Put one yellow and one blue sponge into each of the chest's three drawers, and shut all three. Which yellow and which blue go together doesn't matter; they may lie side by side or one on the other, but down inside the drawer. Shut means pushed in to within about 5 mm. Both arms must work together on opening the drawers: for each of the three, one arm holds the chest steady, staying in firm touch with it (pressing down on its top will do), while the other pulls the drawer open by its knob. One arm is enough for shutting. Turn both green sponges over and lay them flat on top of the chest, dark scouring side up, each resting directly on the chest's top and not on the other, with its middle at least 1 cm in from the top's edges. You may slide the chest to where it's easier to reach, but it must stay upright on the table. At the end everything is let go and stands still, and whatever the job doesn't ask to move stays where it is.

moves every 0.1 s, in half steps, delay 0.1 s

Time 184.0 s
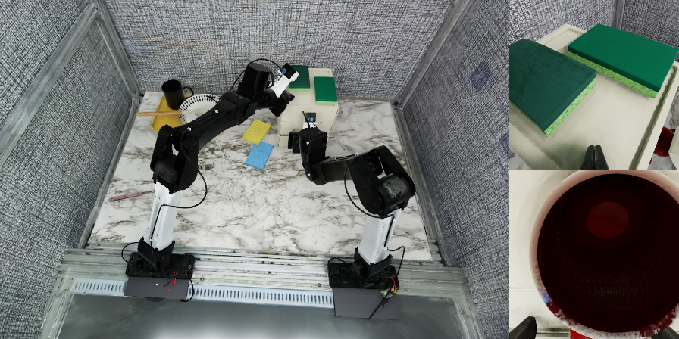C557 R546698418503536593600498497083 L533665427576541551555502416000

R498478508508502504500 L498528492492502504500
R498478508508502506500 L498528492490502505500
R498482506506500506500 L500528492490502505500
R498482506506500506500 L500528492490500507500
R498484506506500506500 L498528492490500507500
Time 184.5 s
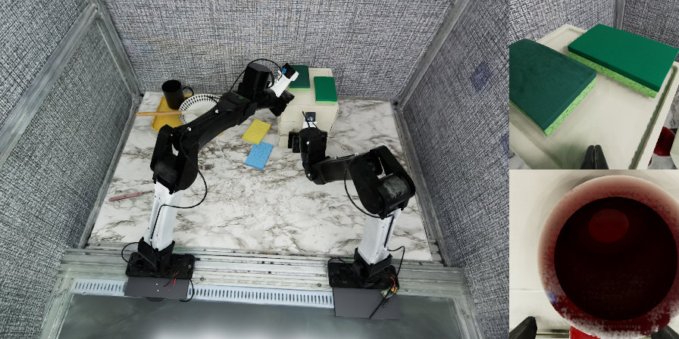C557 R546697418503535594600497497083 L532665427575541551555502417000

R498484506506500506500 L498528492490500507500
R498486504504500506500 L498528492490502505500
R500492502 L498528492490502505500
L498528492490502505500
L500528492490502505500
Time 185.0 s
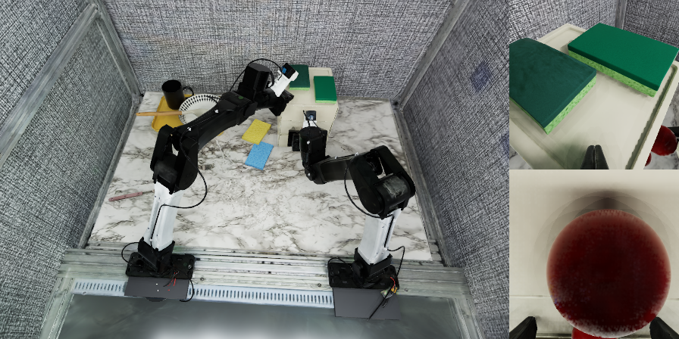C557 R546695419503532595600499497083 L532665427575542552556503417000

L499528490490502505500
R501500482500500502476 L499528490490502505500
R500500462500500500476 L500528492490502505500
R501516438498502498487 L500528492490502505500
R501540414494502494500 L500528492490502505500
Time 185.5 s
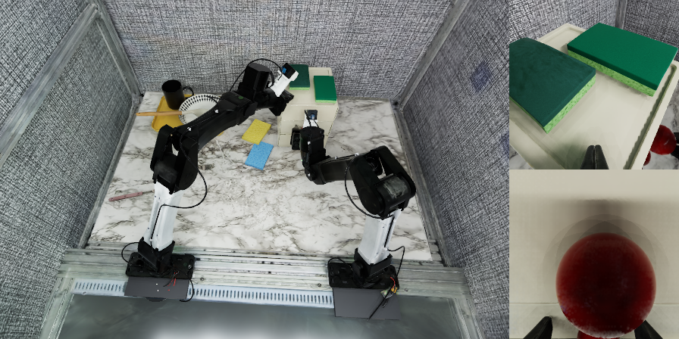C557 R547690419503525597600504495060 L532665427575542552556503417000

R499592412483500489500 L500528492490502505500
R494634422477498485500 L500528492490502505500
R499644438475498483500 L500528492490502505500
R503658452471498483500 L500528492490502505500
R504654460471496482500 L500528492490502505500
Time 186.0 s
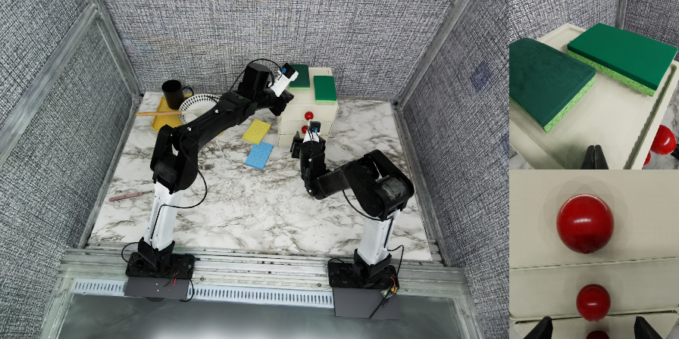C557 R546699411506520598599508493060 L532665427575542552556503417000

R502626462471494483500 L500528492490502505500
R503604478471492482500 L500528492490502505500
R503588490471492482500 L500528492490502505500
R500586496471490482500 L500528492490502505500
R502592498469492480500 L500528492490502505500
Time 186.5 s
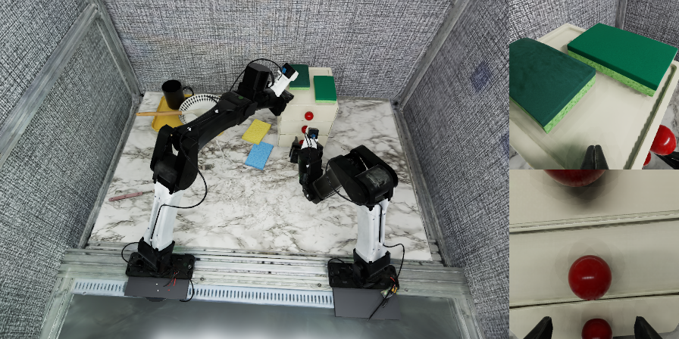C557 R546702414505518598599510493060 L532665427575542552556503417000

R501594490467490478500 L500528492490502505500
R499596486465490478500 L500528492490502505500
R499596484465490478500 L500528492490502505500
R499600484463490476500 L500528492490502505500
R499604482461490476500 L500528492490502505500
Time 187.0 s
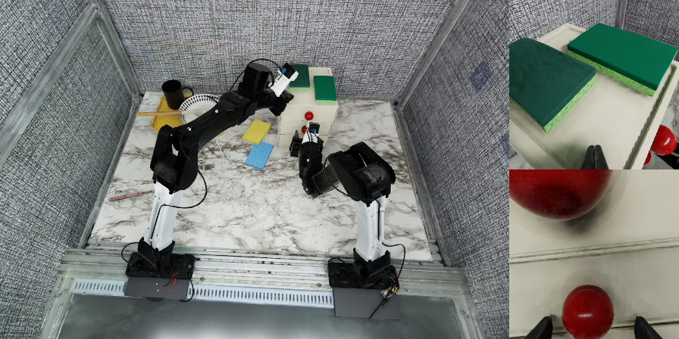C557 R547700419505516599599512493060 L532665427575542552556503417000

R499606482461490474500 L500528492490502505500
R501606480461492474500 L500528492490502505500
R501606480461492474500 L499528490490502505500
R503606476461492476500 L499528490490502505500
R503606476461492476500 L499528490490502505500
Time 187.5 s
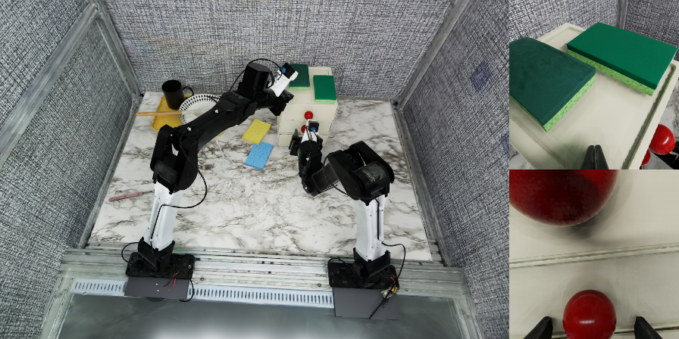C557 R546701420505515599599511493060 L532665428575542552556503417000

R503606476461492476500 L499528490490502505500
R505606476461492476500 L499528490490502505500
R505606476461492476500 L499528490490502505500
R503606476461492476500 L499528490490504505500
R505606476461492476500 L499528490490504505500
R505606476461492476500 L501528490490504505500
R505606476461494476500 L501528488490504505500
R505606476461494476500 L501528488490504505500
R505606476461494476500 L499528490490504505500
R500500500500500500500 L499528490490504505500
L501528490490504505500
L501528488490504505500
R500510498 L501528488490504505500
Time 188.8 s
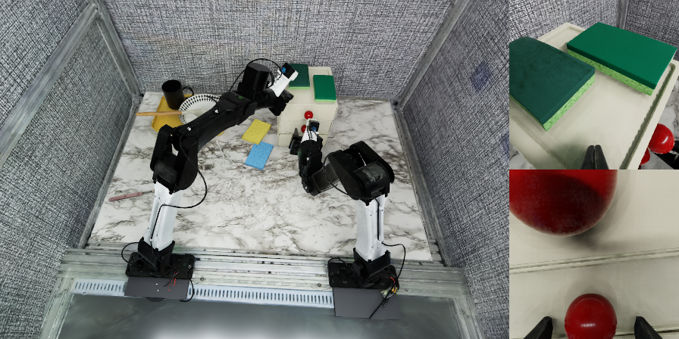C557 R546699420504513599599513494060 L532665428574542552556503417000

R502520496492500494500 L501528490490504505500
R502522496492500494500 L501526490490504505500
R502520496492500494500 L501526490490504505500
R501518480490500495500 L501526490490504505500
R498516464490498493500 L501528490490504505500
R497516446483498489500 L501526490490504505500
R494518428477496487500 L501526490490504505500
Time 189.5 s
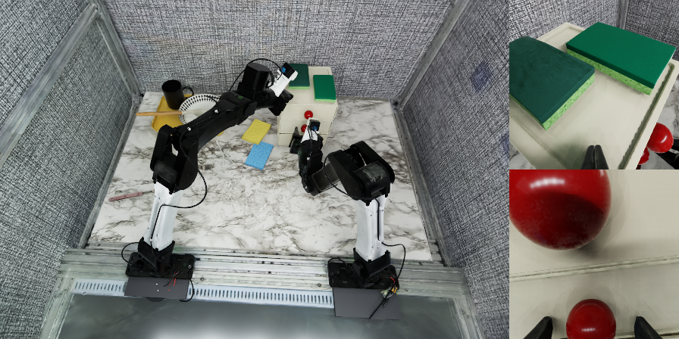C557 R547697419506512599599514493060 L532665428574542552556503417000

R492528422471494482500 L501528490490504505500
R488544425465492480500 L501526490490504505500
R490562430463492478500 L501526490490504505500
R495570442463494478500 L501528490490504505500
R497570444465494478500 L501528490490504505500
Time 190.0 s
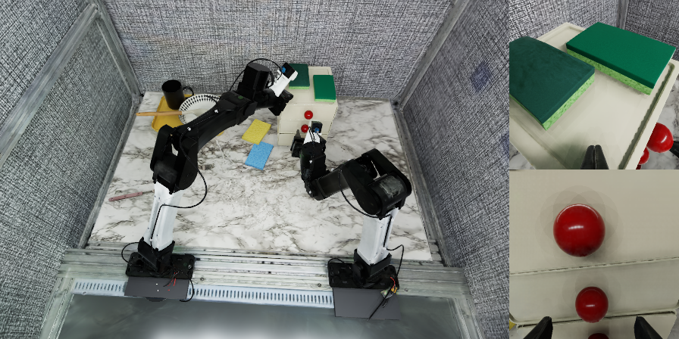C557 R546693411505517598599510493060 L532665428574542552556503417000

R497566448467494480500 L501526490490504505500
R497562446469494480500 L501526490490504505500
R497560448469492482500 L501526490490504505500
R497560446469492482500 L501526490490504505500
R497560446469492482500 L501528490490504505500
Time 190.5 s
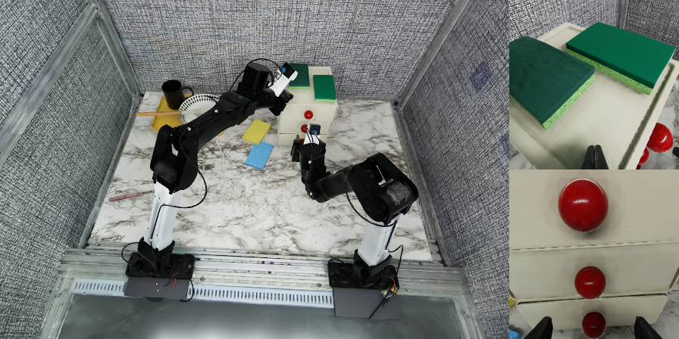C557 R546695407506524597600505493060 L532665428574542552556503417000

R495560450473492481500 L501526490490504505500
R498558456475494483500 L501526490490504505500
R500558460477494485500 L501528490490504505500
R500556462477494485500 L501526490490504505500
R498552464479494487500 L501526490490504505500
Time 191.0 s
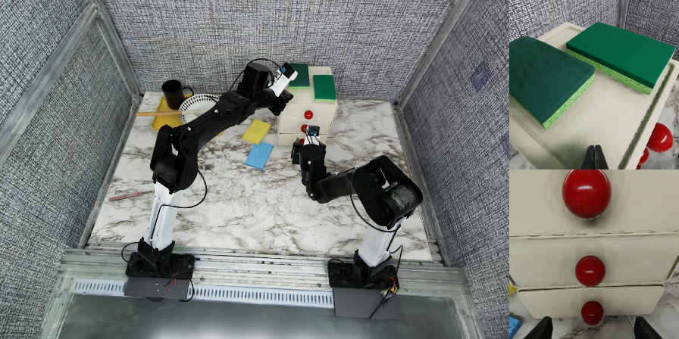C557 R546696405505527596600503494060 L532665428574542552556503417000

R498550464479494487500 L501526490490504505500
R498542470483494489500 L501526490490504505500
R499530482487496491500 L501528490490504505500
R499518490492498494500 L501528490490504505500
R498508496 L501526490490504505500
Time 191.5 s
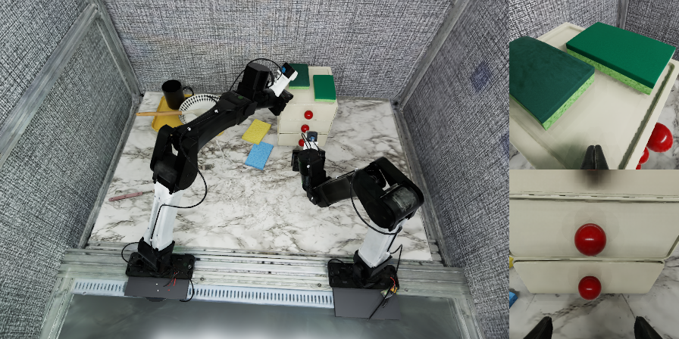C557 R546702401505534594600498495060 L532665428574542552556503417000

L501526490490504505500
L501526490490504505500
R498496502 L501526490490504505500
R498496502 L501526490490504505500
R498496502 L501526490490504505500
L501526490490504505500
L501526490490504505500
L501526490490504505500
L501526490490504505500
L501526490490504505500
R499510510504500502500 L501526490490504505500
R497522518506500504500 L501526490490504505500
R495540526506500504500 L501526490490504505500
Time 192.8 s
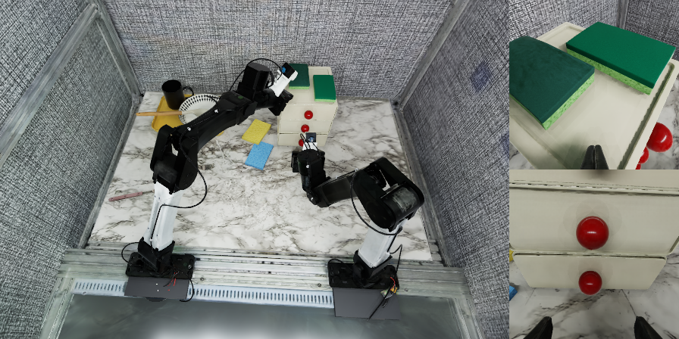C557 R546702402504534594600498496060 L532665428574542552556503417000

R498560532506500504500 L501528490490504505500
R498558538506500504500 L501528490490504505500
R502544544510502505500 L501526490490504505500
R505522554510502505500 L501526490490504505500
R505508554510502505500 L501526490490504505500
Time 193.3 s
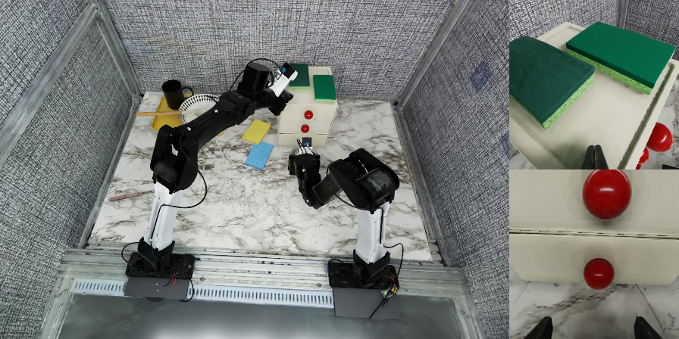C557 R544713407503534594600498497060 L532665428574542552556503417000

R506502544506502504500 L501526490490504505500
R508506534 L501526490492504504500
R509516528 L501526490490504505500
R509524526 L501526490490504505500
R511528521 L501526490490504505500
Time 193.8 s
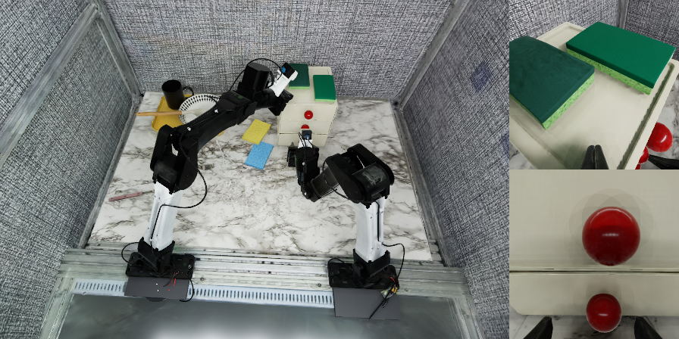C557 R544710414502529596600502497060 L532665428574542552556503417000

R513530519 L501526490490504505500
R513530519494502496500 L501526490490504505500
R513532519494502496500 L501526490490504505500
R513534515494502496500 L501526490492504504500
R513536509492502496500 L501526490492504504500
